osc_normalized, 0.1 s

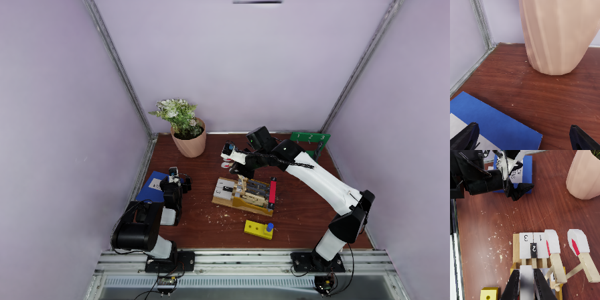R 278 42 283, 18 66 -73, 97 -25 1, 12. L 358 325 95, 94 19 -28, 17 -98 -8, 86. Camera -123 67 884, 64 1 -77, 0 -100 -1

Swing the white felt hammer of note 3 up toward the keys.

[0.000, 0.021, -0.017, -0.004, 0.007, 0.000, 0.82, 0.000, 0.000, 0.000, 0.000, 0.000, 0.000, -1.00]
